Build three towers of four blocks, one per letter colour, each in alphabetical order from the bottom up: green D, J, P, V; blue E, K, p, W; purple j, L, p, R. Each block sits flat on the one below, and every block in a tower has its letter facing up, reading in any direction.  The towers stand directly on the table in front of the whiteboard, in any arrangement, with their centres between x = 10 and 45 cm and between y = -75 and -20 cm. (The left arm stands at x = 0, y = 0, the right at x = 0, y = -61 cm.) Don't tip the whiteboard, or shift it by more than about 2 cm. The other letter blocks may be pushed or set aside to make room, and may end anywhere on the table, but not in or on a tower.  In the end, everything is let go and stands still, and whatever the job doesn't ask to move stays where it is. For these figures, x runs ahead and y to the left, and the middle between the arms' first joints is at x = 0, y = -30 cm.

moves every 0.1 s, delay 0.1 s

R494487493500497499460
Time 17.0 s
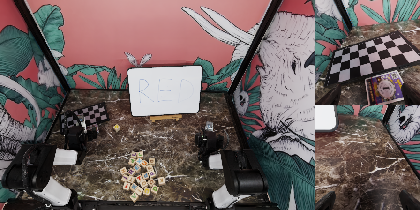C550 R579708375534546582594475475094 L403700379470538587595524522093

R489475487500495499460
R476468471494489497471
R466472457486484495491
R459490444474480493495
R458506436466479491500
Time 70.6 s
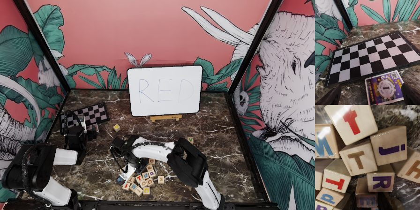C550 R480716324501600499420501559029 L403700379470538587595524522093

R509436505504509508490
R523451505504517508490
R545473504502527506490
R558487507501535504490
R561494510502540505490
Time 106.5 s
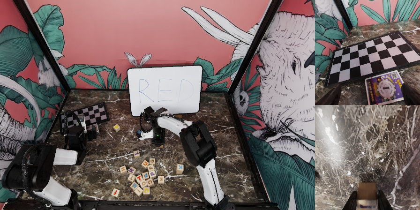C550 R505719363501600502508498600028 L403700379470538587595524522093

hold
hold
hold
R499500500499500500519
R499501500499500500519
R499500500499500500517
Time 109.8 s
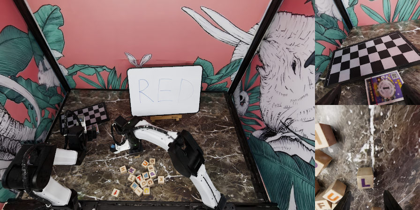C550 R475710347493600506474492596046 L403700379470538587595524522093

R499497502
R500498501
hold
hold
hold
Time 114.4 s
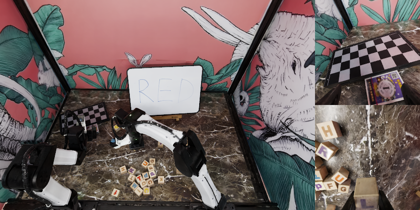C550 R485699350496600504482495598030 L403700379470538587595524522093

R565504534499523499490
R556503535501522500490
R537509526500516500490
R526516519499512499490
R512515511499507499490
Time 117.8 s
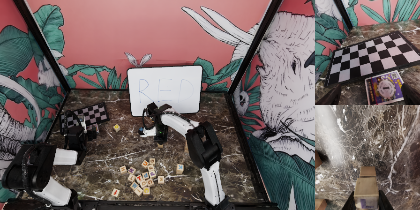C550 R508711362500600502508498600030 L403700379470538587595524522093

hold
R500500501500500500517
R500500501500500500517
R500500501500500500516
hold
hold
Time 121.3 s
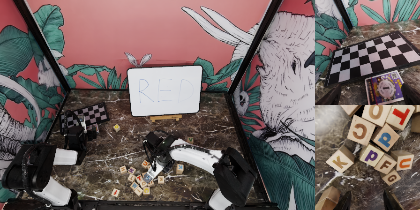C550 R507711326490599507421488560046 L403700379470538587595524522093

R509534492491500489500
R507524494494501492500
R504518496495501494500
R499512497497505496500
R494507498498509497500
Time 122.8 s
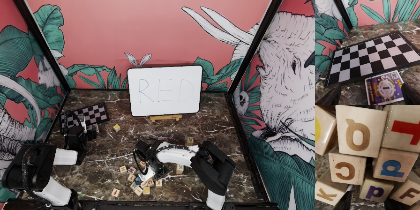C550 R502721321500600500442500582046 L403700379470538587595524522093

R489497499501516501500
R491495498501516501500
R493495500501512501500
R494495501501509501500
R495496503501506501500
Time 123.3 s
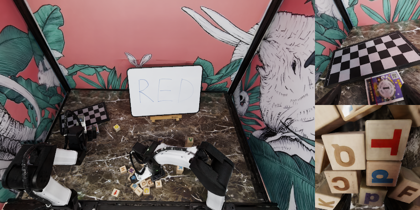C550 R500720320500600501454499589046 L403700379470538587595524522093

R496496503501504501500
R496496503501503501500
R496496503
R496496503
R496496503
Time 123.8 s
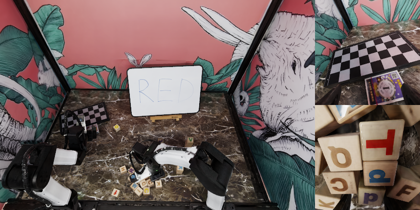C550 R499720320499600501456498590046 L403700379470538587595524522093

R498498501
hold
R502500499
R502501500
hold
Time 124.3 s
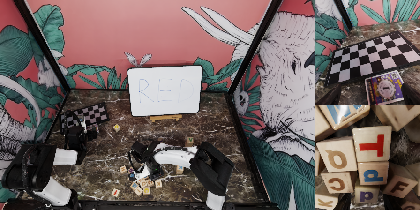C550 R499719321498600502457498590046 L403700379470538587595524522093

hold
hold
R501501500499500499460
R501500500499500500460
R501500500500500500471
R500501500500500500471
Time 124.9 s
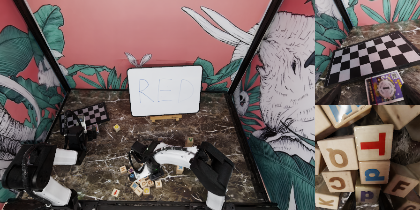C550 R499719320499600502457498590030 L403700379470538587595524522093

R500501500500500500471
R499484501501500502490
R498466501502500504490
R499452502502500504490
R500443503502501503490
R507464513499505498490
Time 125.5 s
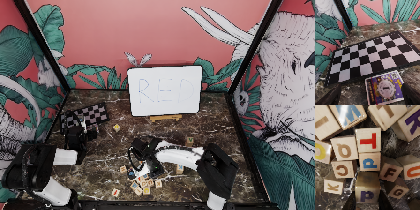C550 R497707322494600505457493590030 L403700379470538587595524522093

R515487521495510493490
R524498539494517492490
R526500552494522493490
R524494560496524496490
R521489563498525498490
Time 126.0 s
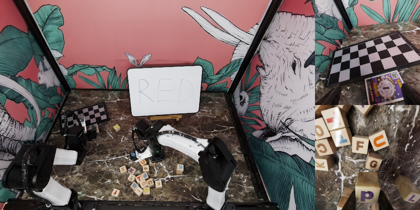C550 R503701340499600502478498598030 L403700379470538587595524522093

R518489555498523499490
R517491548497521498490
R514493532497517498490
R511494522497513499490
R507498508497508499490
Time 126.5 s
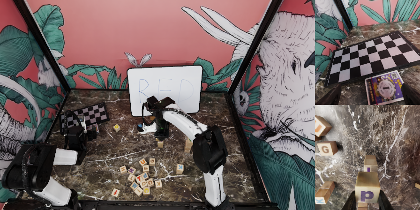C550 R509695362499600504504496600030 L403700379470538587595524522093

R504501502497504499490
R502504499497503499490
R501506499497502499490
R500506500498502499490
R500505501
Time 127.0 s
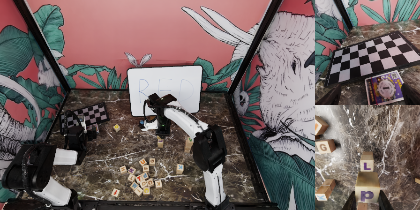C550 R510694362500600503506497600030 L403700379470538587595524522093

R500505501
R500502500
hold
hold
hold
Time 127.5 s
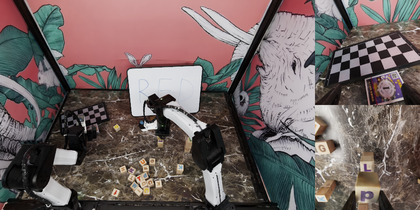C550 R510696362500600502508498600030 L403700379470538587595524522093

R500507501
R501514501500499501490
R500519501
R501523499
R499519500
R498516500
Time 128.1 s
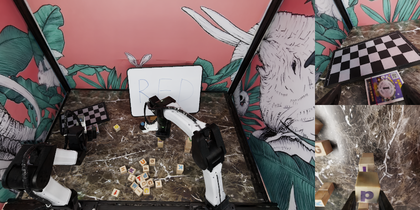C550 R510701362500600502509498600030 L403700379470538587595524522093

R498511501
R499509499
R500508499
R500508498
R500507497
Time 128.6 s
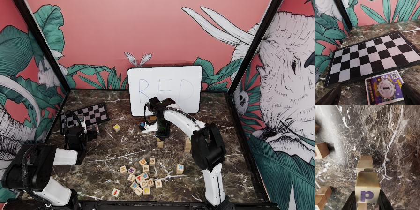C550 R510701363499600503509497600030 L403700379470538587595524522093

R501507497
R501506497
R500503498
hold
hold
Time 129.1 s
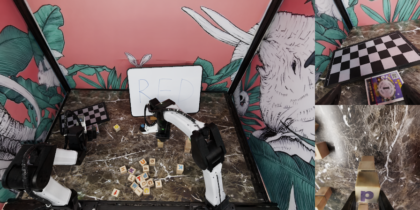C550 R510703362500600502508498600030 L403700379470538587595524522093

hold
hold
hold
R500500500500500500530
R500500500500500500530
R500500500500500500526
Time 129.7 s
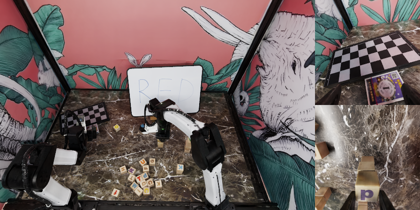C550 R510703362499600502507498600058 L403700379470538587595524522093

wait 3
R500486499
R500471499502500501500
R498457497503503502500
R496447495504506503500
R491458484504518503500
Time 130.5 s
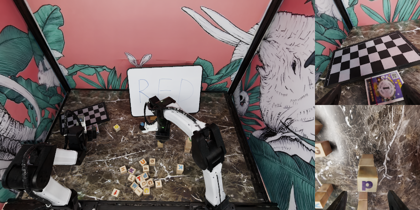C550 R510696363499600503510497599058 L403700379470538587595524522093

R488471474503528503500
R481486463502540504500
R478497459501549504500
R475504461502555507500
R471505465504559510500
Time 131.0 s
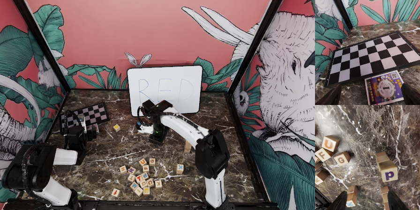C550 R504695349500600503547498588058 L403700379470538587595524522093

R470506468505560512500
R467507471505561513500
R467513471503561513500
R466518471501561512500
R469514475501556511500
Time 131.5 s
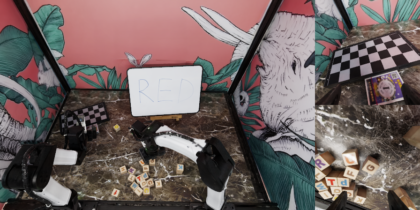C550 R496705331498600504591500542058 L403700379470538587595524522093

R470507480501552511500
R476504487501542509500
R482505492501534506500
R488502498501523504500
R492499501502514503500
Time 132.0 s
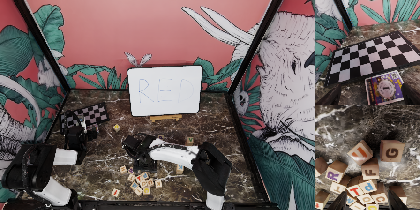C550 R490709323494600504600506498058 L403700379470538587595524522093

R495499503502508502500
R497499503502505501500
R498499502502504500500
R498499502502503500500
R498499502
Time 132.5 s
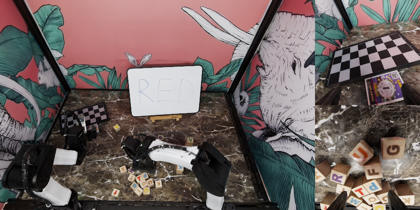C550 R489709323493600504599508491058 L403700379470538587595524522093

R499499503
R500499503
R500499503
R500499502
hold
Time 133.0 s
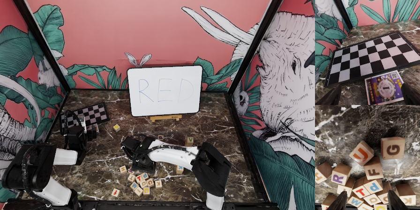C550 R489709323493600505599507490058 L403700379470538587595524522093

hold
hold
hold
R500515500498499496500
R502530499495499492500
R503532498495499491500
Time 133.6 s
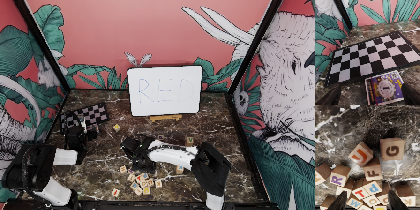C550 R490713323497600504599503490058 L403700379470538587595524522093

R503525498496499493500
R499508500
R497499501
R497498501500495500500
R499499499500490500500
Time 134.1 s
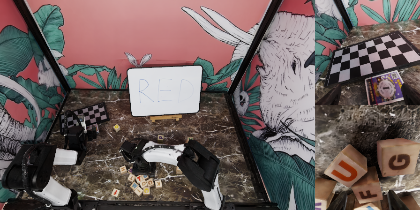C550 R491720323503600501599497490058 L403700379470538587595524522093

R500500498500487500500
R502501497499484499500
R503502497499484499500
R504503496499483498500
R504503496499483498500
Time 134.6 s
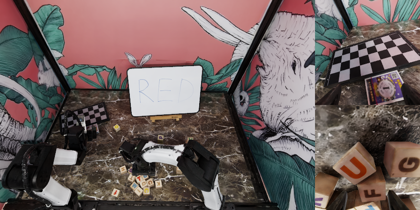C550 R490720323503600501600497505058 L403700379470538587595524522093

R505503495499482498500
R505504495499483498500
R506504495498483498500
R506504495498483498500
R507505494498483497500
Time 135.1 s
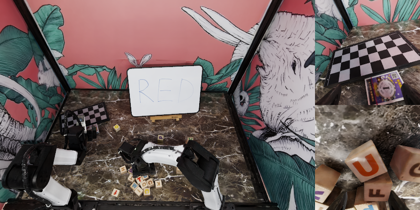C550 R490720322503600502597497524058 L403700379470538587595524522093

R505501495499486499500
R504496496499488500500
R504496496499492500500
R504496497499494500500
R504496497499496500500
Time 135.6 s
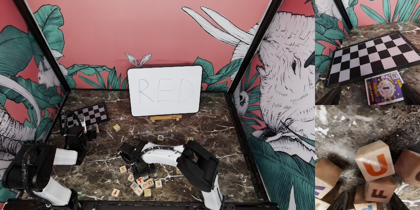C550 R489720322503600502594497535058 L403700379470538587595524522093

R504496497499497500500
R504496497
R504496497
R504496497
R504496497
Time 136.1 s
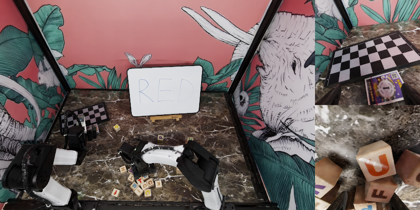C550 R490720322503600502593497537058 L403700379470538587595524522093

R502497497
R501498498
hold
hold
hold
R500500500500500501460
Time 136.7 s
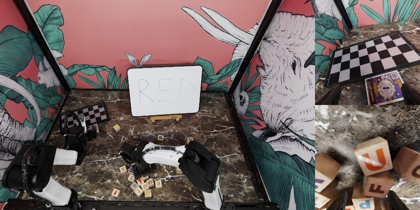C550 R490719321503600502593497537058 L403700379470538587595524522093

R500500500500500500460
R499500500500500501460
R499501501500500500472
R499501501500500500472
R499501501500500500472
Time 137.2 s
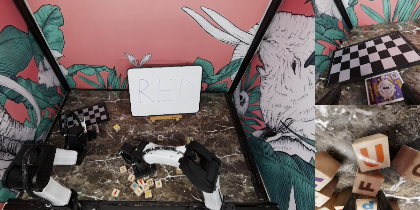C550 R491719321503600501593497537028 L403700379470538587595524522093

R498483501501500502490
R497466502502500504490
R498449502502499504490
R498438503503498504490
R509450504502491503490
R523467503502484500490
R541482502502472497490
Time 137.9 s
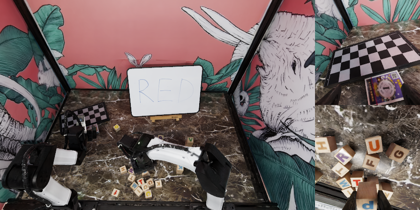C550 R491700322496600505590502544028 L403700379470538587595524522093

R552489506502464496490
R558492507502457496490
R556491508503452497490
R554492507503449497490
R553492507503448496490
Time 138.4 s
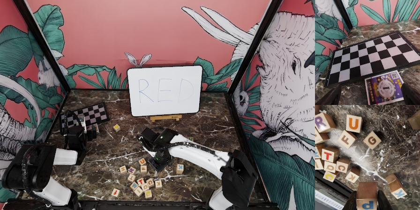C550 R512696324496600506562498579028 L403700379470538587595524522093

R548494506502451496490
R543496505501455495490
R533503503498463494490
R525509501495470494490
R515509500496480495490
